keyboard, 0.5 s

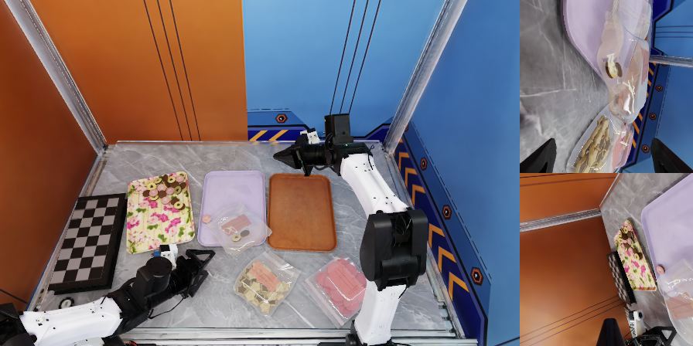R 49 622 586, -87 38 32, 32 92 -23, 0. L -153 810 348, 63 46 63, 32 -89 33, 80. Camera 881, 0 77 64, 100 1 0

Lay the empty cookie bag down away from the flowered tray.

L> d45 f12 w32 i7 q4 l6 x1
